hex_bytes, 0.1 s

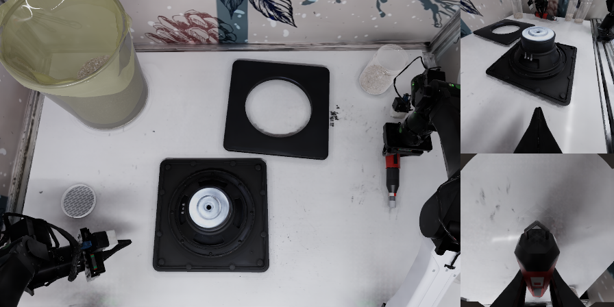R 405 818 268, 0 99 -13, 99 -1 -11, 32. L -245 768 40, 80 51 31, 37 -2 -93, 0. Camera 848, -1 95 31, 100 1 0

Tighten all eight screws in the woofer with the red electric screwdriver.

7FE80A8008087FE7FAFFF800800800800800800FFF
